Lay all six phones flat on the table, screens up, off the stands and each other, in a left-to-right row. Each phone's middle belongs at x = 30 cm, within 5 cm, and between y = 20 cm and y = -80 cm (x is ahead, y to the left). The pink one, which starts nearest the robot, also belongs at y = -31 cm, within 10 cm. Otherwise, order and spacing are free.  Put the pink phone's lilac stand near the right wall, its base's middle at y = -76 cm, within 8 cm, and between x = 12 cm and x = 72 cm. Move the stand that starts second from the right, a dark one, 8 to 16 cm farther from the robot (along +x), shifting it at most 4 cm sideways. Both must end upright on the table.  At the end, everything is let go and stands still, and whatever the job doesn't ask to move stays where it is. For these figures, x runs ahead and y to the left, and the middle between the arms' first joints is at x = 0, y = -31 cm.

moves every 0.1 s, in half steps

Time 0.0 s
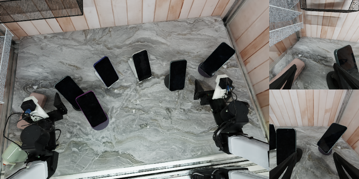C571 R573663318489520597599499511093 L412661300472518594596495529094

L488500484500496500500
L478500469500492500500
L509486447493494495500
L543466433485496492500
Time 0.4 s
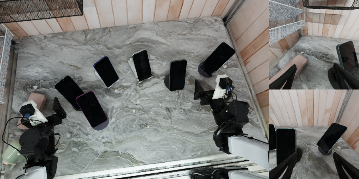C571 R573663318489520597599499511093 L413660295470520593595494531094

L578478412466492483500
L593528393436484477500
L595566390417480473500
L598566388413478472500
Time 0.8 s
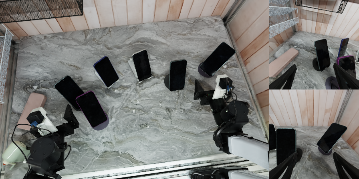C571 R573663318489520597599499511093 L432654285478536591595487528094

L626534404425490476500
L643502424438500478500
L627490469455500488500
L599502501464496501500
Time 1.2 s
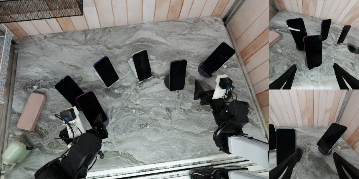C571 R573663318489520597599499511093 L460653278492562578596483523094

L540516517473486508500
L505512521483484510500
L484502512493486507500
L483496506497490506500
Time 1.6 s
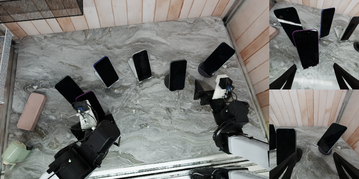C571 R573663318489520597599499511093 L465657280487569571595489529094

L486490502499492504500
L487488504499494504500
L489488505501494504500
L489488505501494504500
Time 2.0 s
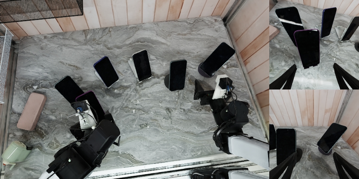C571 R573663318489520597599499511093 L464657280486569571595489530094

L491490505
L492494501
L494498501
hold
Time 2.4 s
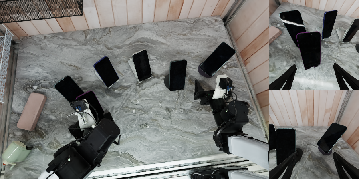C571 R573663318489520597599499511093 L463656281483569570594490532094

hold
hold
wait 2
L497510510498496502500
L491520519493492505500
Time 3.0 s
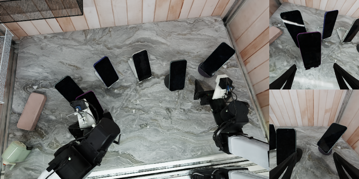C571 R573663318489520597599499511093 L462656281482569570594492533094

L484528528491488507500
L482532532491488507500
L482528528491490507500
L486524526493490505500
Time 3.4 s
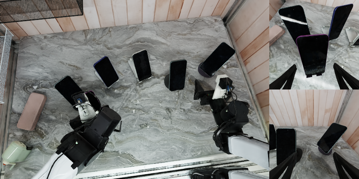C571 R573663318489520597599499511093 L459661286473572564592498540094

L491518523496494503500
L493516519496494503500
L492514515496494501500
L492512513
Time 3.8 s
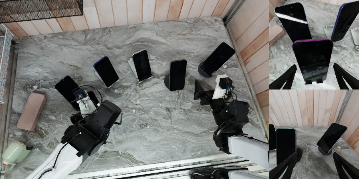C571 R573663318489520597599499511093 L458664290469573561590501544094

L493508505
L498506502
L502506498
L504506499
L504506499
L504506499
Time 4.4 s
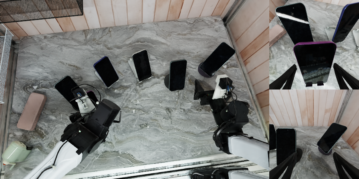C571 R573663318489520597599499511093 L457664290469573561589501545094

L502506498
L502506498
L503506496
L501506496
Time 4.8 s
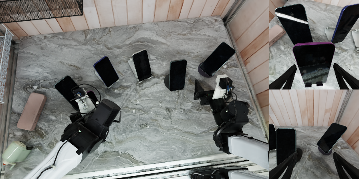C571 R573663318489520597599499511093 L457664291469573561589500545094

L501508494
L501506496
L501506496
L499506496496500501460
L501506496496500501460
L501506496498500502471
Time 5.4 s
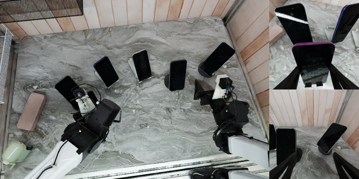C571 R573663318489520597599499511093 L457664291469573561589500545071

L499504496498500502476
L499504496498500502476
L497504496498500502476
L497492504504498501490
L498480512510498499490
L491464521514494498490
L484448528519490494490
L487418537524490487490
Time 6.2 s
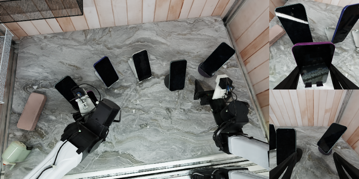C571 R573663318489520597599499511093 L456664291469573561589500546071

L488388545529488480490
L544420518497508473490
L601466487464528467490
L641522458434546463490
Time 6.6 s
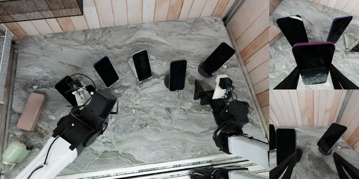C571 R573663318489520597599499511093 L459657294475577559589494545071

L660566435416558463490
L650584435417556469490
L640578448427550472490
L620574480448538481490
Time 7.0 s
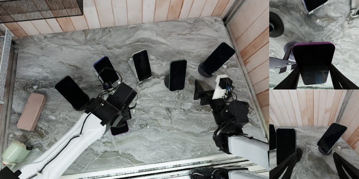C571 R573663318489520597599499511093 L481673286496597523597498524071

L603576502461528487490
L568568507474516495490
L541558508482510498490
L522530503490506499490
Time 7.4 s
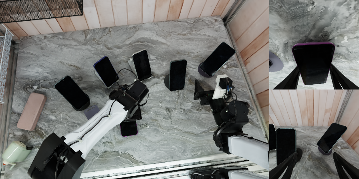C571 R573663318489520597599499511093 L491690285498600503599501515071

L517508506496504497490
L515498506
L511498506
L512498504
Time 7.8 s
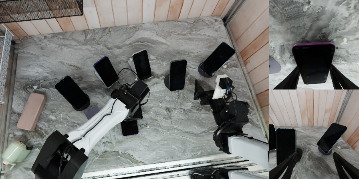C571 R573663318489520597599499511093 L492692286498600502599501514071

L510498503
L510498501
L510498501
L508498501
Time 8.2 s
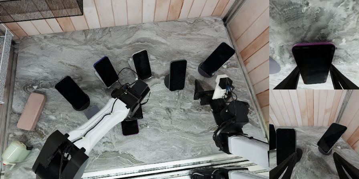C571 R573663318489520597599499511093 L493692286499600502599501514071

L508498499
L504498499
L504498499
L502498498
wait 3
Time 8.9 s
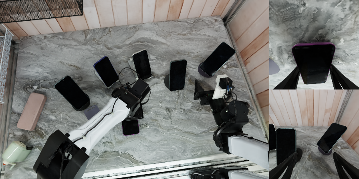C571 R573663318489520597599499511093 L493692286499600502599501513071

R501498504496506501500 L502498498498500500523
R503498508492512503500 L500498498498500500523
R505490521483526508500 L500484500502500498519
R510478532476538513500 L497470504506500497500
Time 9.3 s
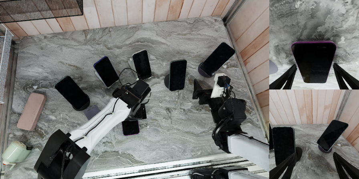C571 R573663320494526596600501506093 L494692286499600500599501512093

R527500522455562516500 L495436505513500492500
R550540503433582519500 L495402505520498489500
R561570470415594517500 L469356502524500489500
R568580441407598514500 L444332497523502493500
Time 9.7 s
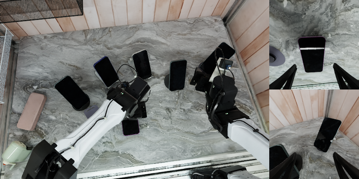C571 R575661326520548585596510473093 L494679286505600507599494511093

R551550462422584512500 L397354486522504501500
R534514488440570508500 L359384481521506507500
R526490530465554505500 L326424477522508513500
R525480558481542504500 L319444478524512515500
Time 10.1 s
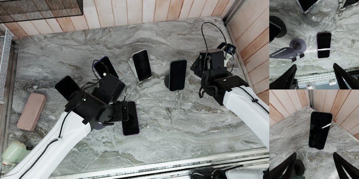C571 R577661331537568563583507444093 L478662283507599515599492509093

R533502541486532498500 L325458481528518514500
R536518521486524496500 L333462484531524512500
R537518495487518494500 L336470486533524510500
R530506490491512495500 L340472489533524508500
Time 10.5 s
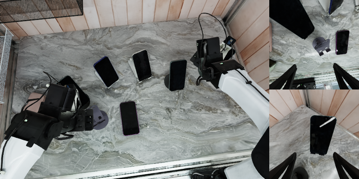C571 R579662338542572555576505436093 L450656277504597524600495503093

R519496490497508494500 L338476488533516508500
R515492492499506494500 L340478489533510508500
R515492494499506494500 L349482486529498508500
R515492494499506494500 L359484485525490509500
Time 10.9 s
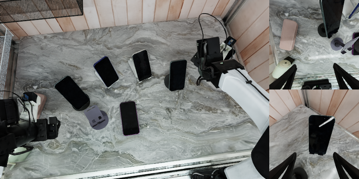C571 R580663338543572554576503435093 L419654272499594535600498508093

R513492496499506496500 L398488490521490507500
R510492497 L430492497517494506500
R506494499 L467492504515500506500
L485490510513502506500
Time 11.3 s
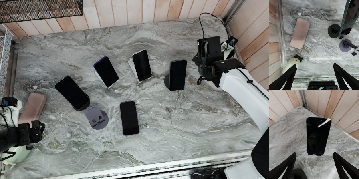C571 R582662337546572552574502433093 L408653269497593537599499512093

L490490511514502504500
L490490511512500504500
L488490511512498504500
L488492511511498506500
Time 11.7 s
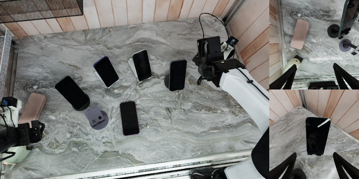C571 R582662337546572552574501433093 L408653270497592538599499511093

L491492509510498503500
L493494505508498503500
L496496503
hold
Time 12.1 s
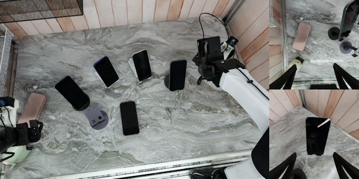C571 R582662337546572552574501433093 L407652271495591542599500512093

hold
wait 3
R509508509500502500500
R518514519498504500500
R527522528496508499500
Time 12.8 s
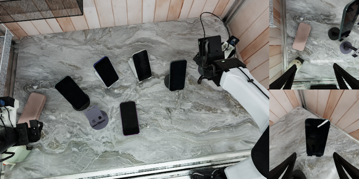C571 R583662338547572552573502432093 L407652271495590542599500512093

R532530533496508499500
R529532526494508499500
R525530522496506499500
R519522521
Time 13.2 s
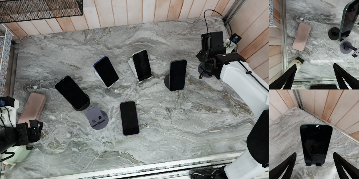C571 R588666342549572548570500428093 L407652271495590542599500512093

R518520519498504500500
R516518518
R514516518498502500500
R509514511
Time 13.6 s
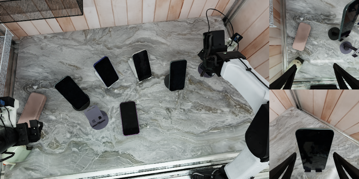C571 R591668344551573546568499426093 L407652271495590542599500512093

R503510506
R499510504
R500510502
R500510502
R499510504
R500510502
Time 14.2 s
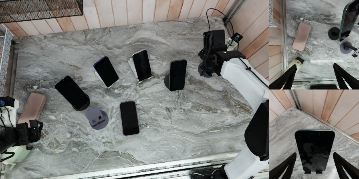C571 R591668345551573546568499426093 L407652271495590542599500512093

R500506502
hold
hold
hold
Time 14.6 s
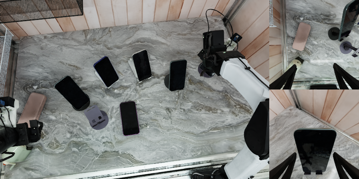C571 R591669345551573546568499426093 L407652271495591542599500512093

R500500502500500500460
R500500502500500500460
R500500502500500500472
R500500502500500500476
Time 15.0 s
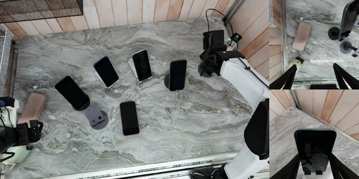C571 R591669345551573546568499426071 L407652271495591542599500512093

R500500500500500500476
R500500500500500500476
R503482508508502499490
R506464517514504498490
R513448522518506498490
R523434525522508499490
R531410526528508500490
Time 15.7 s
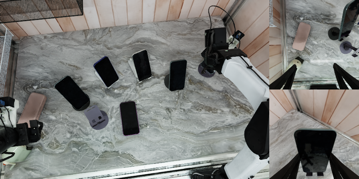C571 R592666347551571547567501426071 L407652271495591542599500512093

R536392521532508500490
R505420476512482504490
R476448434493456509490
R450488394472434510490
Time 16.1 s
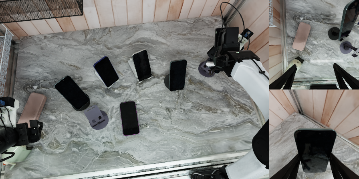C571 R595661345548572551570504429071 L407652271495591542599500512093

R438522377458422513490
R433546370450416511490
R432556362446414513490
R432554356446414513490
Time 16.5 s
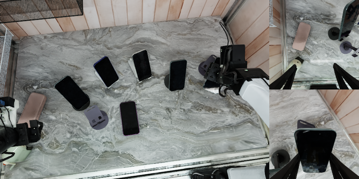C571 R586669322522588542593495464071 L407652271495591542599500512093

R435550352448414515490
R442546359452422514490
R449544366456432512490
R459554388458450511490
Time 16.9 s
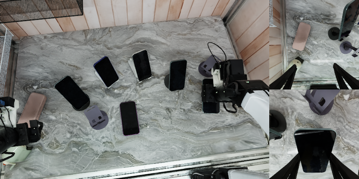C571 R580676303505597524600496499071 L407652271495591542599500512093

R466562407460464509490
R476568434461478507490
R482576453461486505490
R485564462467490504490
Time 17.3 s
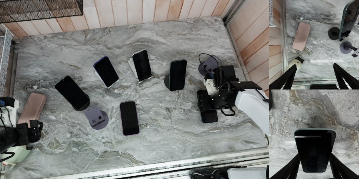C571 R578687296502600506600497509071 L407652271495591542599500512093

R488540472475494505490
R488512484487494504490
R487500488493496505490
R488498484494496503490
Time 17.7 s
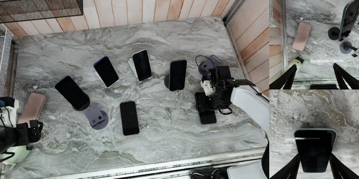C571 R578690296502600502599498510071 L407652271495591542599500512093

R489498480494496503490
R489498480494498503490
R489498480494498503490
R489498480494498503490
R490498483494498503490
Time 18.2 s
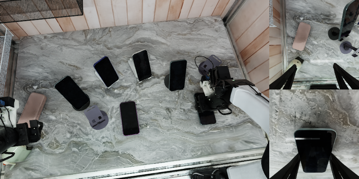C571 R577690295501600501599499511071 L407652271495591542599500512093

R496498485
R499498490
R501498494
hold
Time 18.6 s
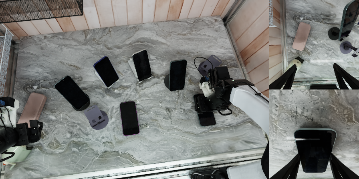C571 R577690293500600499599500511071 L407652271495591542599500512093

hold
hold
R500498500502500500524
R500500500500500500524
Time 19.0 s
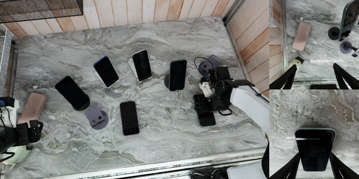C571 R577690293500600499599500511083 L407652271495591542599500512093

R500500500500500500520
hold
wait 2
R500490500504500501500
R500478500510500499500
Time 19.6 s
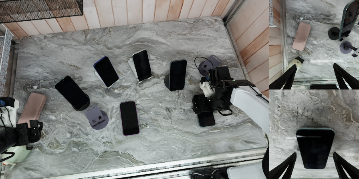C571 R577690293500600500599500511093 L407652271495591542599500512093

R498446502524500501500
R495420507538500503500
R468404544567502509500
R441400579591502514500
